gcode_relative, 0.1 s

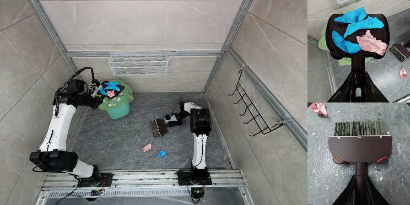R 382 -193 14, -15 62 -77, 97 24 0, 22. L 383 283 317, 60 -20 -77, -37 -93 -5, 29. Camera -121 -51 902, 64 -1 -77, -1 -100 0

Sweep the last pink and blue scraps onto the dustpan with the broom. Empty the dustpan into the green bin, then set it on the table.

T1 G91 G1 X0.0 Y0.0 Z0.0 A0.0 B0.0 C0.0 S0.0
T2 G91 G1 X12.1 Y8.6 Z2.4 A0.2 B0.4 C0.8 S0.0
